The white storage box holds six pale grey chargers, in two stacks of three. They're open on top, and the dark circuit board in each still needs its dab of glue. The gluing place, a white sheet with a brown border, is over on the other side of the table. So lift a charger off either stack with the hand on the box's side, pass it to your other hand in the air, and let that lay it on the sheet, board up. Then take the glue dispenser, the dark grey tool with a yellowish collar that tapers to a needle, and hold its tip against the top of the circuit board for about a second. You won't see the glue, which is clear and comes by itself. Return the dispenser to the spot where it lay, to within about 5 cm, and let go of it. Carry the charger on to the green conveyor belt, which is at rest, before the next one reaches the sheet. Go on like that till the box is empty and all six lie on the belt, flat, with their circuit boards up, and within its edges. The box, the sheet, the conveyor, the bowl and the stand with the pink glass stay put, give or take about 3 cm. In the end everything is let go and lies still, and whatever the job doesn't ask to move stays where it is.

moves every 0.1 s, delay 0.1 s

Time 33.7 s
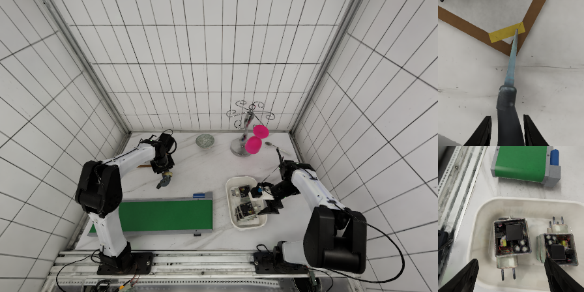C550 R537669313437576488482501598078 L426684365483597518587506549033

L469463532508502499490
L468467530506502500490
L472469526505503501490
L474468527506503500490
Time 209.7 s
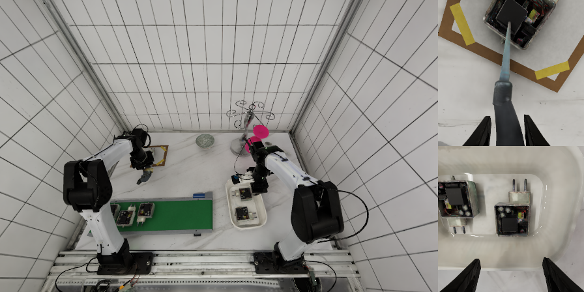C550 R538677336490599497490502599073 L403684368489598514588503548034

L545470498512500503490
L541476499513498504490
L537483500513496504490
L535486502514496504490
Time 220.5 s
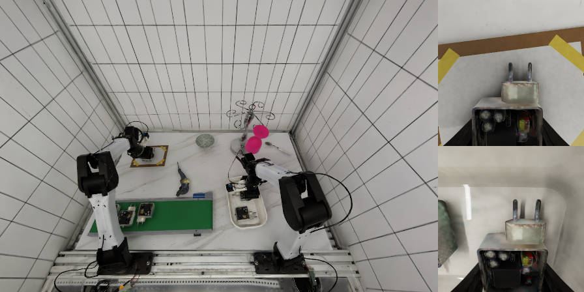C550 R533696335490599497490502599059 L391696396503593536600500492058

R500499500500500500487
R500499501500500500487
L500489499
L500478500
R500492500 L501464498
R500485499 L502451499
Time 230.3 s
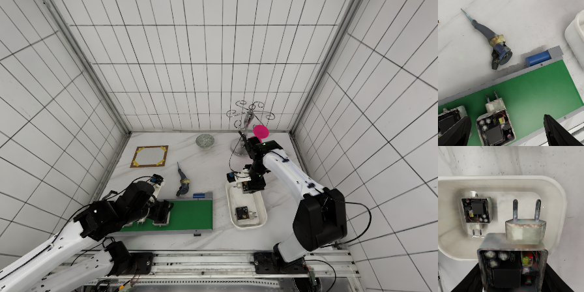C550 R531666332487599496489502599059 L444660311529582550593489464077

R457492502496495525490 L530484513516529488500
R452490504496495527490 L532483513516530487500
R449489505496494529490 L532482512517530487500
R447488505496494530490 L531481511517531487500
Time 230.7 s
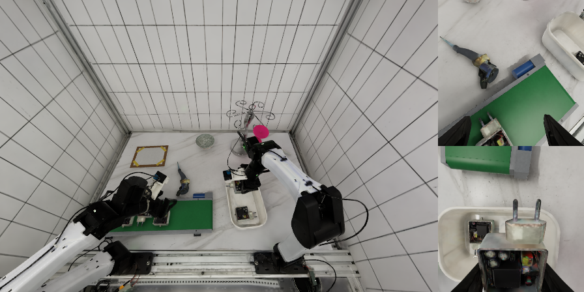C550 R521665331467594491486505599059 L448658316547573550582486444077

R447487505496494531490 L532480510518531487505
R447485505496494531490 L532481510518531487505
R446484505496494531490 L531481508518531486500
R445484504496494532490 L530480508519531486500
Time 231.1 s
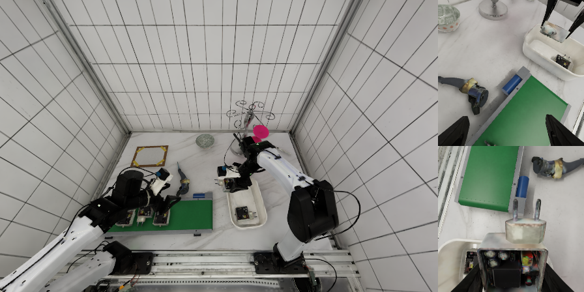C550 R508663331445582485481505598059 L454655320565562545565487425081

R445485502497495528490 L527480506518528487500
R449487500497497523490 L524480503516525488500
R456491498496498517490 L520481501514521489500
R467494499496499513490 L516482499512517491500
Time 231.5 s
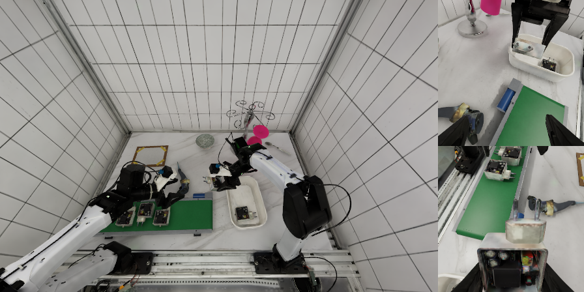C550 R494660331429567480474502597059 L459654324578552535547489412081

R473496500497500509490 L514482499511514492500
R477497499497501507490 L513482500510512492500
R479498499497500505490 L511484501509511493500
R482498499497500505490 L510485502508509493500
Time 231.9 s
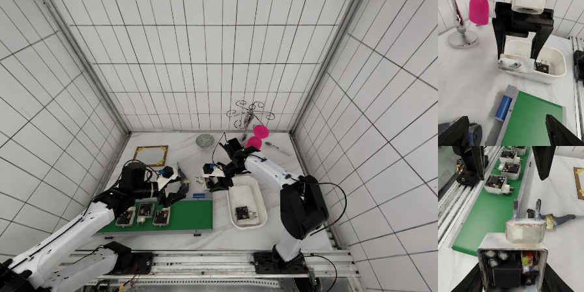C550 R486659330425563479474501597059 L462653324583547530537492408081

R485498500498500504490 L509484501508508494500
R486499500498500504490 L509483501508508494500
R486500499498500503490 L508484501508508494500
R486500499498500503490 L508485501507508495500
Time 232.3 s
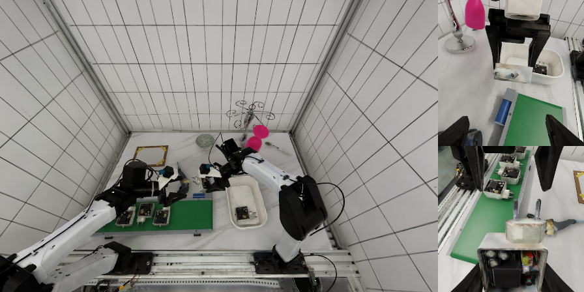C550 R483659329424562479474501597059 L463653324585544527534494406081

R487501500498500503490 L508484501507507495500
R491501501 L507484501507506495500
R493502502 L506485500506505495500
R495502502 L506486500506505495500
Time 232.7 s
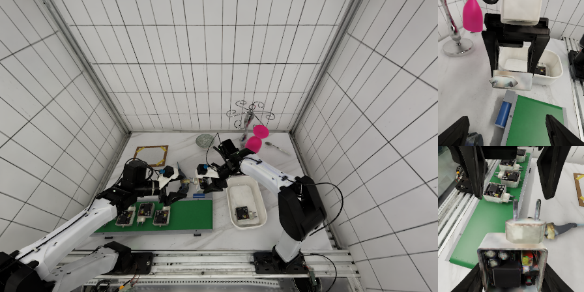C550 R481659329424561479474502597059 L463652325586543526531495405081

R495502501 L506487500505505496500
R495502501 L505489500504504497500
R495502501 L503492501503503498500
R496501501 L502496500
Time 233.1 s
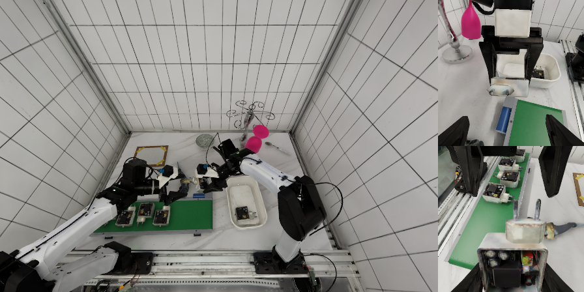C550 R480659329423561479475502597059 L464649325589539525528497404081

R497500500
R498498500
R499498500
hold
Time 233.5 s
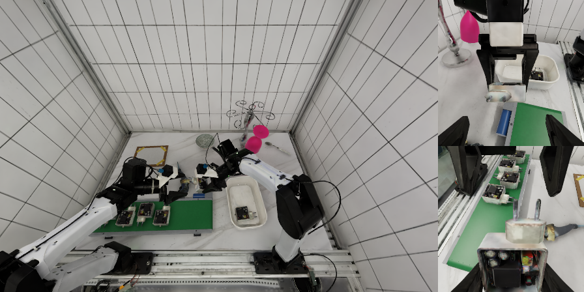C550 R480659329423559478474503597059 L465648325589538524526499404081

hold
hold
hold
L509505502500499500500
L518510505
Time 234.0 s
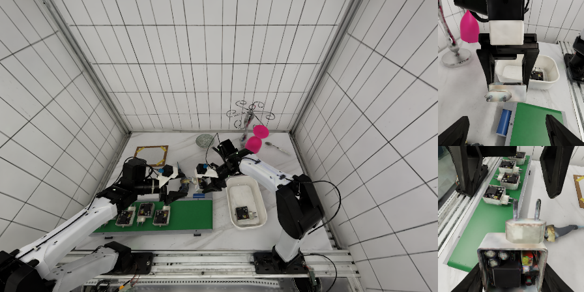C550 R480659329422559478474503597059 L465649325589538524526499404081

L524513507
L523515507500497500500
L518513508500495500500
L513511507500495500500
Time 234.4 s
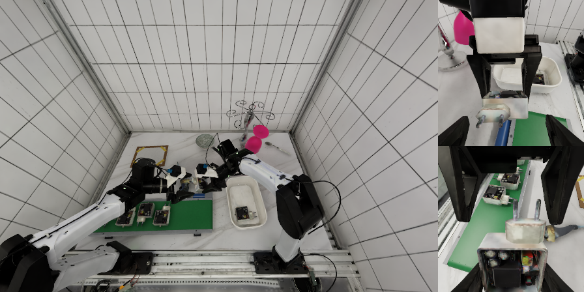C550 R480659329422559478474503597059 L472651326590538522524500403081

L510511506499495500500
L508511505498496500500
L507512503498497500500
L507512502498497501500
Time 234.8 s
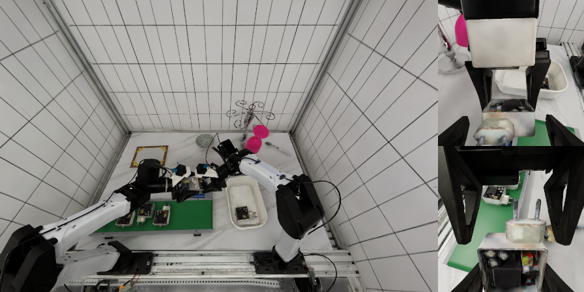C550 R480659329422559478474503597059 L476652328590537524526500403081

L507511501498497501500
L507511501498497501500
L505510501498497501500
L503508501498497501491
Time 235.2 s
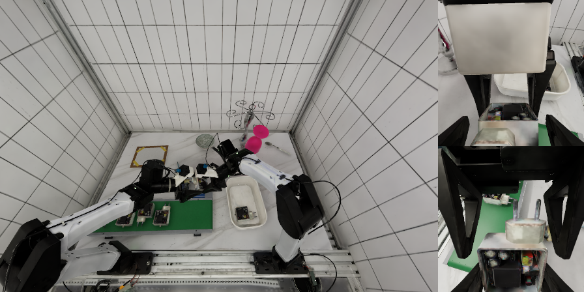C550 R480659329422559478474503597059 L478654329590537524526500403081

L501507500498498500491
L500506500498498500494
L500507499
L500507499
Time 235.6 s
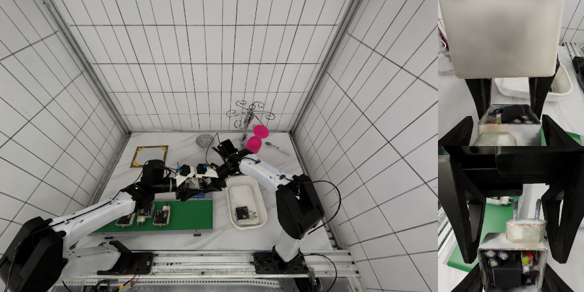C550 R480659329422559478474503597059 L479654329590537525527500404073

L500507498
L499507498498499501495
L499505499499499501495
L500502500
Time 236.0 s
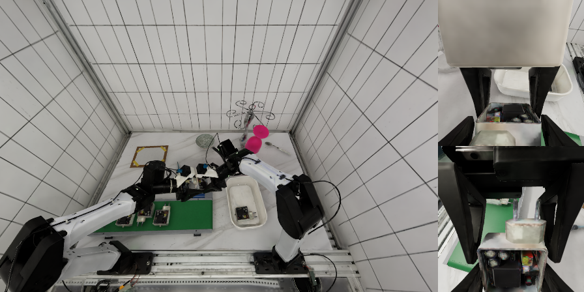C550 R479659329422559478474503597059 L479655329589538525528499404070

hold
hold
hold
L500500500500500500477
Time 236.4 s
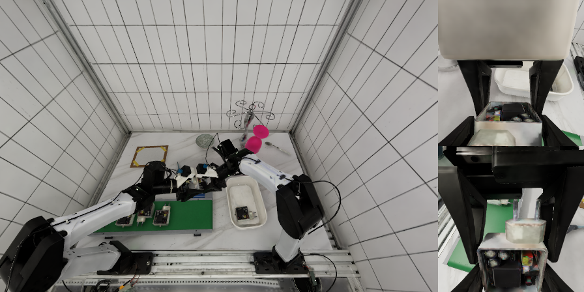C550 R479659329422559478474503597059 L479656329589538526529499404068

L500500500500500500477
L500500500500500500487
L500500500500500500487
L500500500500500500487
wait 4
R500500500500500500520
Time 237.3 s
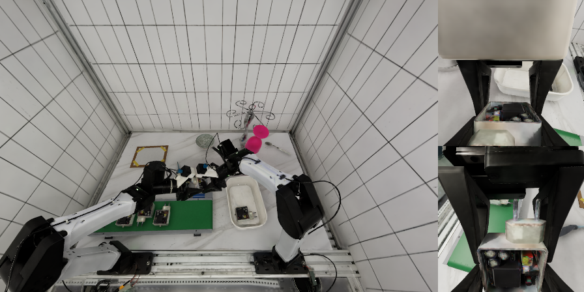C550 R479659329422559478474503597059 L479656329589538526528499404059

R500500500500500500520
R500500499500500500515
hold
L500498500
